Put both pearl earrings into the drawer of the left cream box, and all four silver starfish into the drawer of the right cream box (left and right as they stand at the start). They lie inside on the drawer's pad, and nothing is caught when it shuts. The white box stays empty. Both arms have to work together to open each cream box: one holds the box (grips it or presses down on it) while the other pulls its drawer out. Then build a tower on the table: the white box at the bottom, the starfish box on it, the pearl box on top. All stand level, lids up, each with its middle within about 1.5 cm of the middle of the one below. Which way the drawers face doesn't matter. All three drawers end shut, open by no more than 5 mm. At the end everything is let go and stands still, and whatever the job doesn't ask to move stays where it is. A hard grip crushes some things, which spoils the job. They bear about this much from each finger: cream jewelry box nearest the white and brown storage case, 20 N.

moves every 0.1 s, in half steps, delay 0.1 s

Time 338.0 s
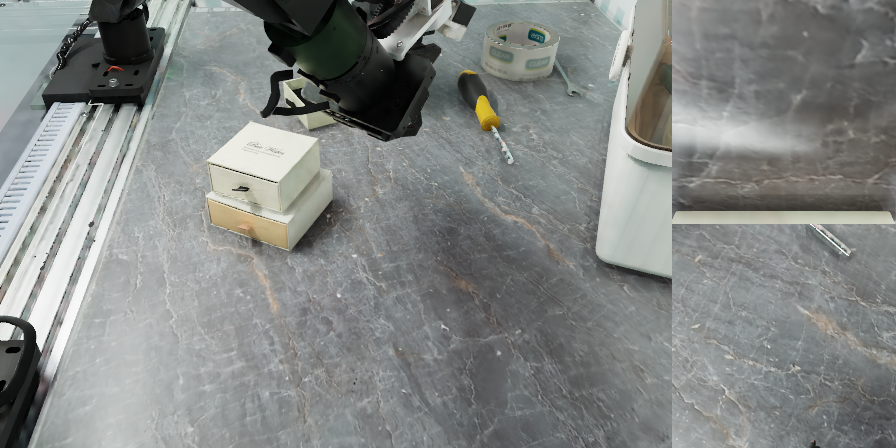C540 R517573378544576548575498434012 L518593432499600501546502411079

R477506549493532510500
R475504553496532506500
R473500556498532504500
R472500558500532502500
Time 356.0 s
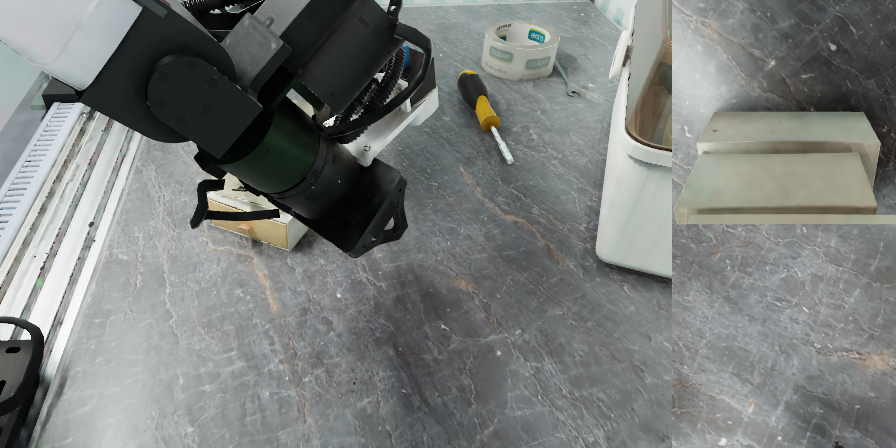C540 R512581346546577544570499428028 L488574377499600502591502458091

hold
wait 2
L496464508
L489430513
L487396517
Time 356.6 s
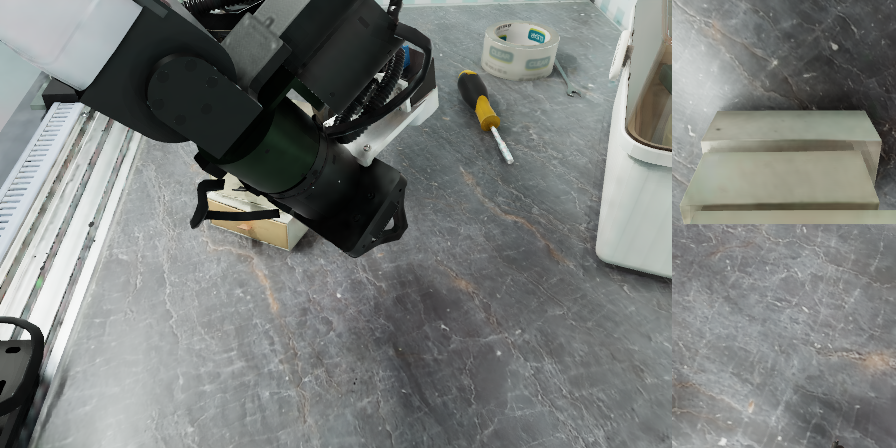C540 R512581346546577544570499428028 L488572378499600503591502458091

L487378517
L485414547
L481460577504500504500
L483494589508498506500
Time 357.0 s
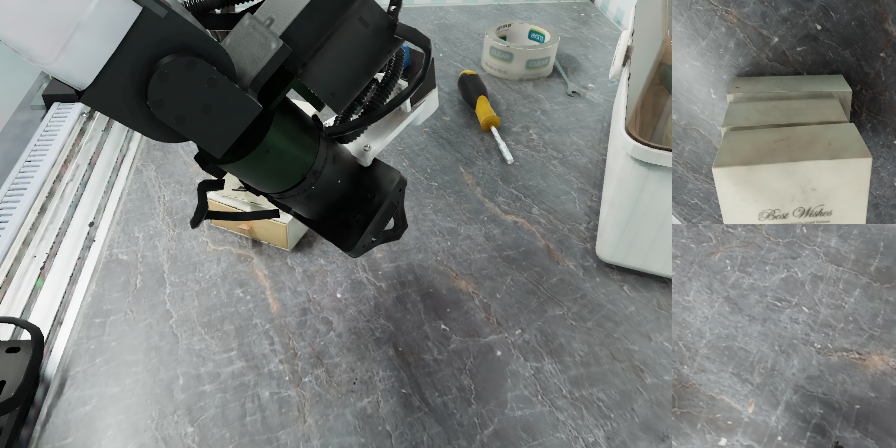C540 R512581346546577544570499428028 L486556380502600499590498457091

L492504594506498506500
L499504582
L502504574
L505502546
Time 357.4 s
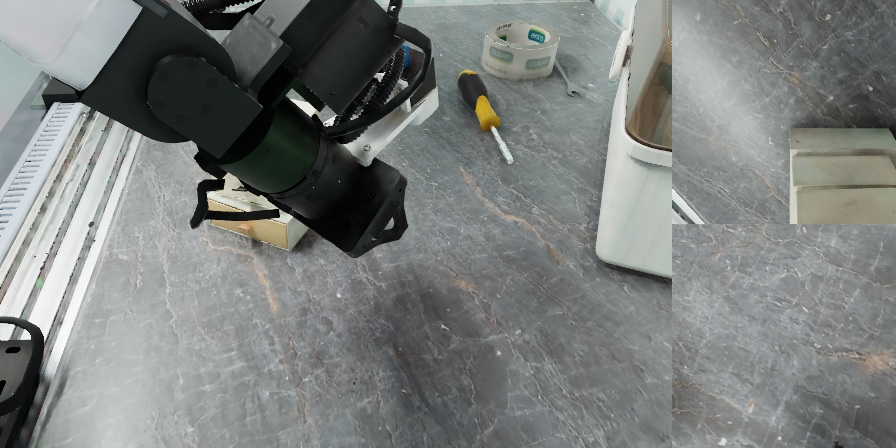C540 R512581346546577544570499428028 L483555397498600503591503458091

L508502535
L508506529
L508506533
L508504529
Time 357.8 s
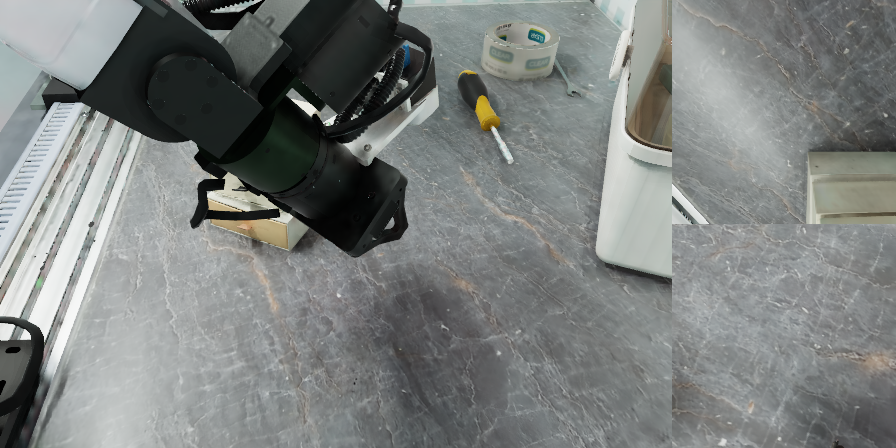C540 R512581346546577544570499428028 L483555403498600502590503457091

L509502523
L507504518
L509504517
L509504517
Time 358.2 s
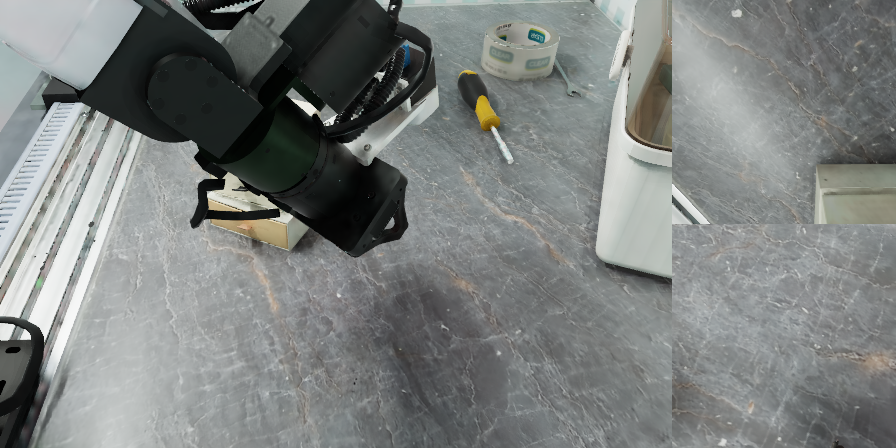C540 R512581346546577544570499428028 L482555407498600502590502457091

L509504517
L509504513
L508504506
L510504503
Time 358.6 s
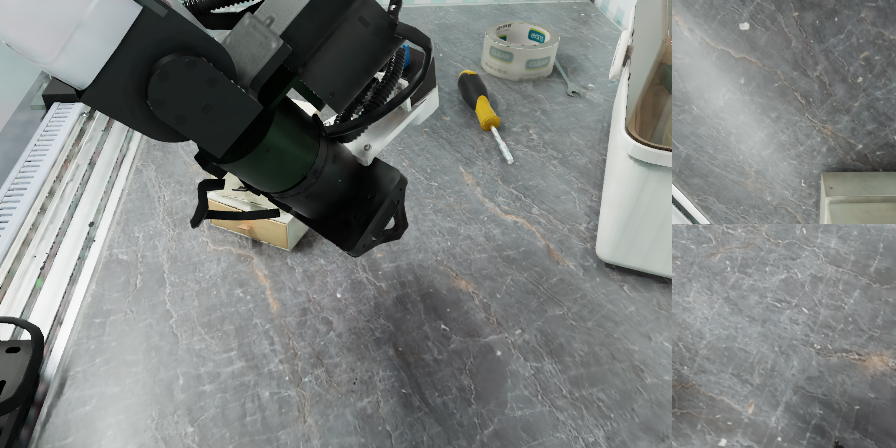C540 R512581346546577544570499428028 L482555409498600502590502457091

L508504500
L510504501
L510504501
L508504500
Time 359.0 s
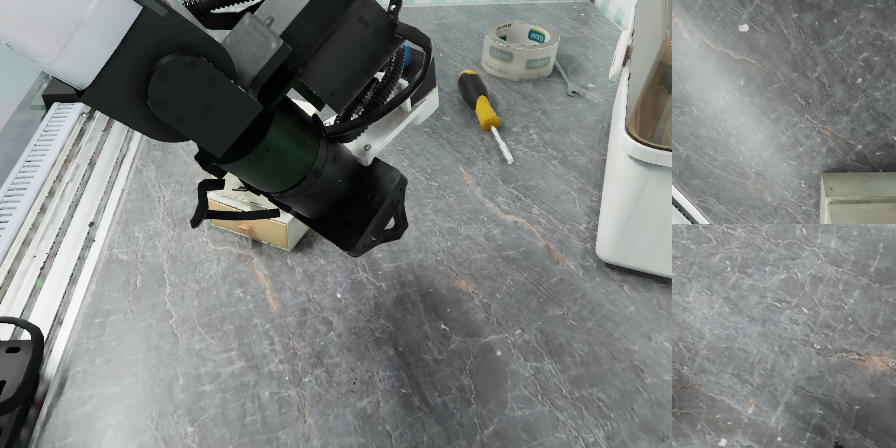C540 R512581346546577544570499428028 L483555410499600502590502457091

L504504498
L502504498
hold
hold
